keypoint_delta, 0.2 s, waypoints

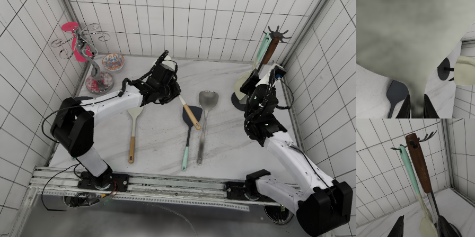R 313 548 519, 32 1 95, 90 30 -31, 40. L 14 698 553, 48 69 55, 73 -66 19, 15. Camera 867, 2 86 51, 100 -3 0

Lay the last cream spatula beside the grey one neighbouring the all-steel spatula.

R519497524498513500496482503 L502515500469552454485524461
